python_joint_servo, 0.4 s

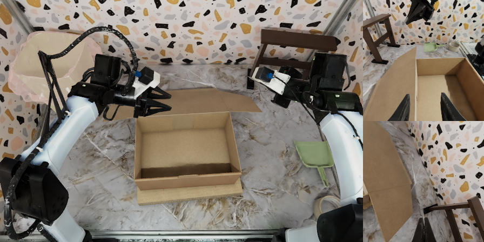R joints -4 92 89 -39 -34 -67, 438 -246 289, 67 51 -54, 74 -38 55, 0. L joints -16 106 94 -37 68 46, 378 44 277, 0 -96 -28, -100 0 2, 35. Camera -4 -1 850, 48 0 -87, 0 -100 0
right.servo_j([-0.067, 1.604, 1.552, -0.680, -0.596, -1.162])
right.gripper.move(0.000)
left.servo_j([-0.275, 1.858, 1.646, -0.648, 1.181, 0.795])
left.gripper.move(0.035)

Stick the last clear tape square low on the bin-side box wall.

right.servo_j([0.100, 1.722, 1.632, -0.818, -1.041, -0.964])
left.servo_j([-0.345, 1.871, 1.664, -0.537, 1.146, 0.671])
left.gripper.move(0.036)
